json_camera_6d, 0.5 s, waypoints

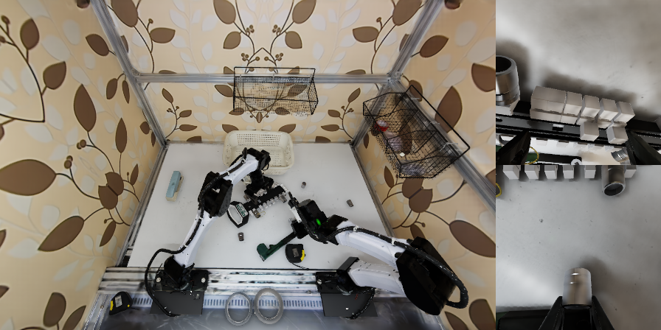R 205 255 879, -26 21 94, 86 -39 32, 23. L 66 148 978, 22 78 59, 69 -56 47, 89. Camera 890, -1 -62 -78
{"right": {"position": [0.205, 0.255, 0.879], "rotation": [-0.433, -0.898, 0.083, 0.864, -0.387, 0.324], "gripper": 0.023}, "left": {"position": [0.066, 0.148, 0.978], "rotation": [-0.693, -0.300, 0.656, 0.686, -0.555, 0.470], "gripper": 0.089}}

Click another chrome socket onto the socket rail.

{"right": {"position": [0.135, 0.221, 0.876], "rotation": [-0.308, -0.904, -0.297, 0.857, -0.399, 0.326], "gripper": 0.008}, "left": {"position": [0.067, 0.162, 0.989], "rotation": [-0.683, -0.312, 0.661, 0.699, -0.542, 0.467], "gripper": 0.090}}
